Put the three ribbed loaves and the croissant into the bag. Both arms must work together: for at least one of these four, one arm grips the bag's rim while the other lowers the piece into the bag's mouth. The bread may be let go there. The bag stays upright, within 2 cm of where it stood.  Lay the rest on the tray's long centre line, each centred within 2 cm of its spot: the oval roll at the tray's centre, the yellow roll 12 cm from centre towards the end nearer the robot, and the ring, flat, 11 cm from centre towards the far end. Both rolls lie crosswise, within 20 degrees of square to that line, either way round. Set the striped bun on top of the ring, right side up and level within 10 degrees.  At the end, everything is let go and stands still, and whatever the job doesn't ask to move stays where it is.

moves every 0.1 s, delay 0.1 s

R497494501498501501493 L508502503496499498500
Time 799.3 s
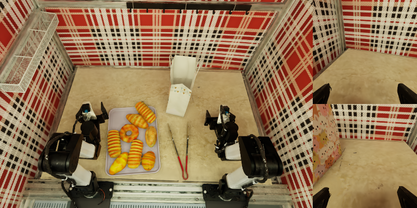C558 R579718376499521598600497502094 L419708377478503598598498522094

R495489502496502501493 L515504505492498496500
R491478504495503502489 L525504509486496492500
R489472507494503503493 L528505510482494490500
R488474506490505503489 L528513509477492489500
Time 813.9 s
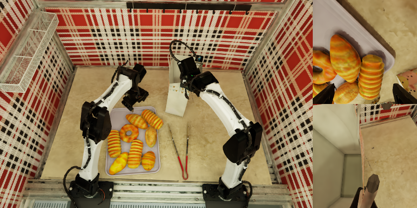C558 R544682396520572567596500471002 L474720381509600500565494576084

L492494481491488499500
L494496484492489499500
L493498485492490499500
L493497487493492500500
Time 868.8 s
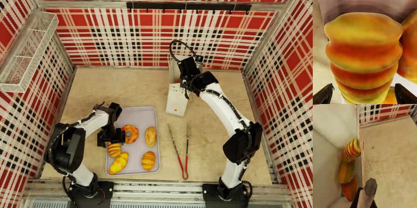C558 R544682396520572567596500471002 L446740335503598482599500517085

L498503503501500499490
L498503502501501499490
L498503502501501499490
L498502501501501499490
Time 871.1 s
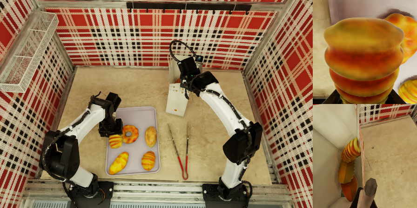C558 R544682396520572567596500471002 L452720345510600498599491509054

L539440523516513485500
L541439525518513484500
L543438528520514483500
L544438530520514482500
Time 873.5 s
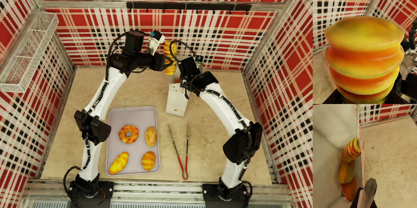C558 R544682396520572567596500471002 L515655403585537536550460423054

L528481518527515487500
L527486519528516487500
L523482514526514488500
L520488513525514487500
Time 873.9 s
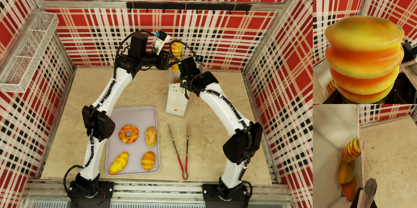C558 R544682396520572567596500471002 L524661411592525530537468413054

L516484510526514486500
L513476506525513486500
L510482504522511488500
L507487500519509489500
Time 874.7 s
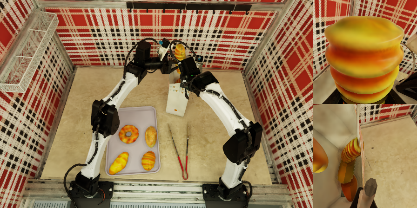C558 R544682396520572567596500471002 L529669416597509520522479405054

L501483496511505493500
L501487496510504494500
L501488496509504494500
L501489496509504495500
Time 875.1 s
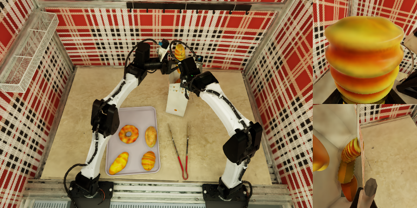C558 R544682396520572567596500471002 L529671416598507519520481404054

L501484495509503495500
L501482495509503495524
L501482496509503495524
L501482495507503496515
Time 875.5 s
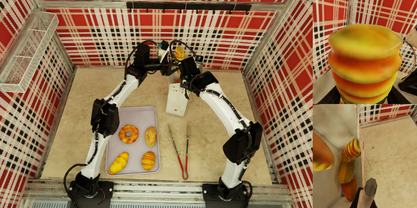C558 R544682396520572567596500471002 L529672416598506519519482404077

L501482495507503496500
L501482495507503496500
L501483496507502496500
L500485497506502497500
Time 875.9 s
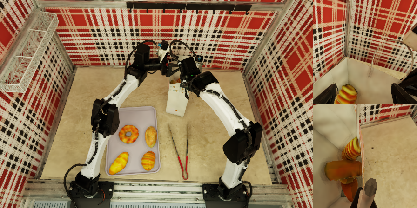C558 R544682396520572567596500471002 L529670416598504517518484403077

L500489498504501498500
L500492498
L499494499
L499495500
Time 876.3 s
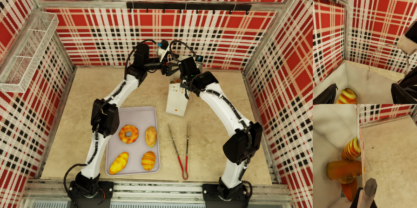C558 R544682396520572567596500471002 L529668415599501516516487402077

L499496500
L499496500
L499496500
L499496500
L499496500
L500497500
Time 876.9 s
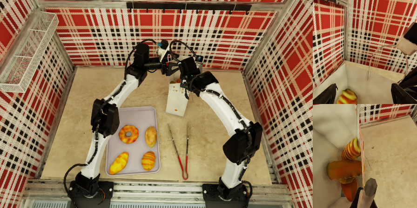C558 R544682396520572567596500471002 L529668415599501516516488402077

hold
hold
hold
L500502500
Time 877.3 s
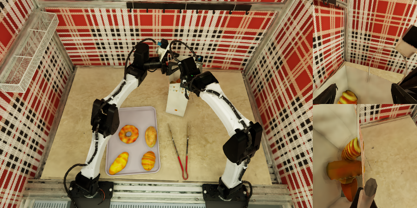C558 R544682396520572567596500471002 L529667415599501516516488402077

hold
hold
hold
R500500500500500500520 L499489500504498502500
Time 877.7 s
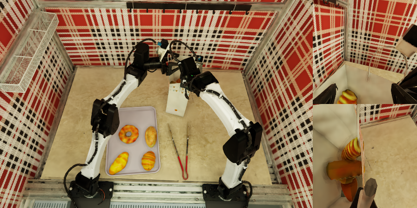C558 R544682396520572567596500471002 L529667415599501516516487402077

R500500500500500500520 L498479500508496504500
R500500500500500500514 L490467501512492508500
L484462502513487512500
L473473496507484517500
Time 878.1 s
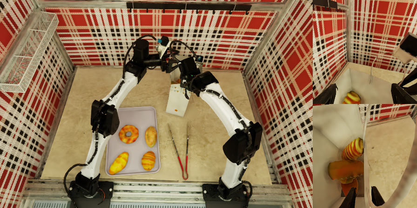C558 R544682396520572567596500471022 L528660416598505521521496402077

L464481489502482520500
R499493496 L462499480497484520500
R498487492 L464517475494487519500
R497481488 L470534474492489518500
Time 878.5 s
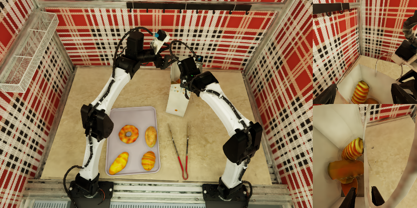C558 R544681396520572566596500471022 L517653410591520536537502407077

R496473484 L475542476492492516500
R494469479 L477542476493493515500
R494467475 L479538474494494514500
R498475479 L484524480497496510500
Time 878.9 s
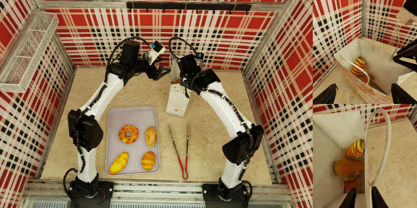C558 R542672392519571568596501472022 L509666401583539540544498410077

R500480479 L485520479497497509500
R501482480498502499500 L486523477497497510500
R498479479 L483532471494497511500
R498483483 L487526477496498509500
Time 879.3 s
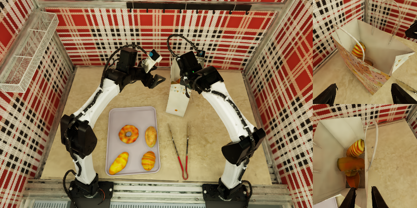C558 R541664387518571568596503472022 L503673395577548541548498412077

R498491486497501498500 L486526477496498510496
R499499488496501497500 L486528476495498510500
R497498488496501497500 L483534470493498512500
R497499490497500497500 L488527475495499510500
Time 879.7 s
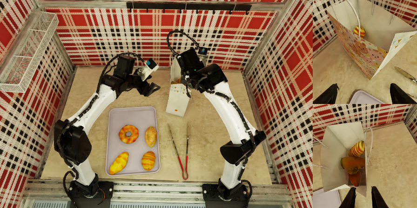C558 R540659384518570569596503471022 L497680388571558541552497414074

R498501494497501498500 L488527475495499510500
R500505496497501498500 L487530473494499511500
R499507498497501498500 L483536468492499512500
R499507499498501498500 L487529474494500510500
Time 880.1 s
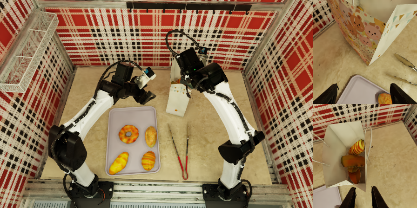C558 R540658382519571568596502471022 L492688380564566539554497416074

R499506499 L487529474494500510494
R498505500 L486531473494500511494
R498504499 L483537467492499512500
R499503500 L486531473493500510500
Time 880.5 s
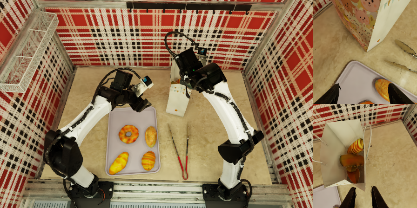C558 R540659382520572567596501471022 L487695373557574536556497417069

L485531474493500510500
L484532473493500511500
L481538468491500513500
L486531473493500511500
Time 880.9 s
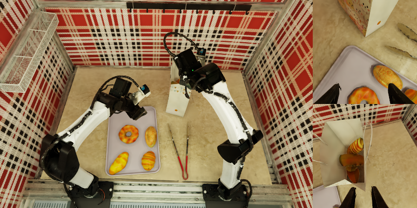C558 R540659382520571567596500471022 L482702367550580533558497419069

L485532473492500511495
L483534471492500512495
L479539467490500513500
L484532472491500511500
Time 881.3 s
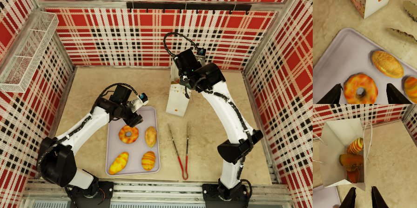C558 R540659382520572567596500471022 L477711359541587527560497420064

L484532474490500513500
L485531475489500514500
L484534473488500515500
L485532475488500513500
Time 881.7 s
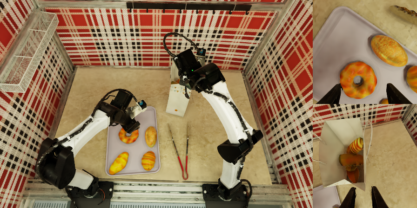C558 R540660382521572567596500471022 L473716354533591523560499420064

L486532477487499514494
L488531480486499515494
L489530480486499515500
L490525483488499513500
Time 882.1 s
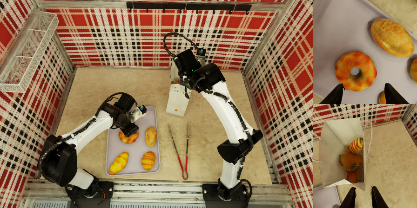C558 R540660382521572567596500471022 L470723350521597515561499421059

L492518487489498512500
L493516490489498513500
L494517490489499513500
L493519488488499514500
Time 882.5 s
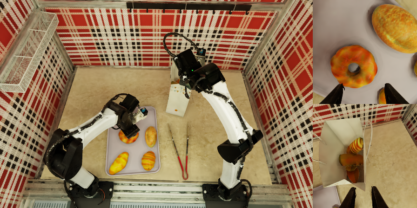C558 R540660382521572567596500471022 L470725349514598510562499421059

L492518486487499514500
L493515487489499512500
L492512487491499509500
L492510487493499507500
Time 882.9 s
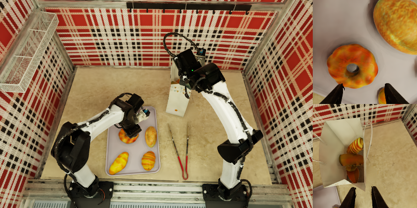C558 R540660382520572567596500471022 L470728349506600504563499422059

L493509488494500506500
L494509489494500506500
L494509488494500505500
L495508490495500505500
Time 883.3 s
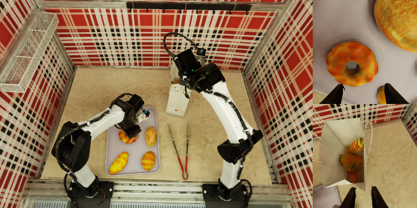C558 R540659382520572567596500471022 L469729348503600502563499422059

L496505493496500503500
L498503495498500502500
L499502497
hold
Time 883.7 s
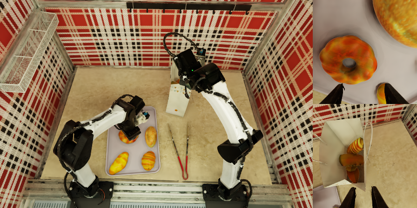C558 R540659382520572567596500471022 L468730346501600499563499422059

hold
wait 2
L502512501
L504520502
L504521503
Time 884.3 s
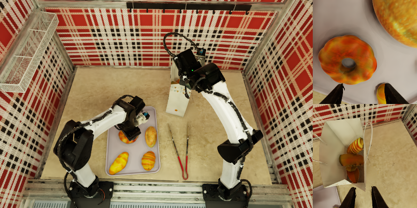C558 R540659382520572567596500471022 L468732345500600498563498422059

L505520505
L505516507
L505515506
L505514506
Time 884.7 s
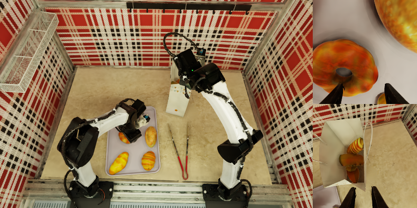C558 R540659382520572567596500471022 L468738345499600497563498422059

L504512505
L504511505
L503510504
L503510504
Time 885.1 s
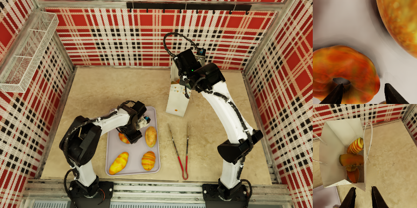C558 R540659382520572567596500471022 L469741346500600498563498422059

L502510503
L502507503501501499495
L502504503501501499495
L502502503501500499490
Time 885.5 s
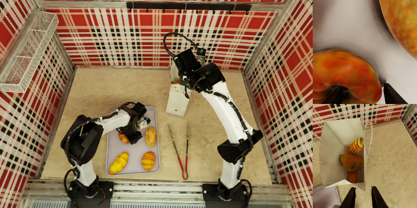C558 R540659382520572567596500471022 L469744346500600498563498422054

L502502503501500499490
L502502503501500499490
L502502502500500499490
L501501501500501500490
